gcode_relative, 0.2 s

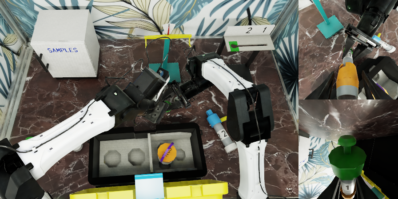R 343 -50 110, -38 85 -37, -86 -47 -18, 32. L 315 -26 172, 39 -37 -85, -58 -81 9, 63. Camera -3 -2 843, 45 0 -89, -1 -100 0

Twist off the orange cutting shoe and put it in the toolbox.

T1 G91 G1 X0.0 Y0.0 Z0.0 A0.0 B0.0 C0.0 S15.5
T2 G91 G1 X-1.3 Y-1.1 Z-0.1 A0.0 B0.0 C0.0 S60.2
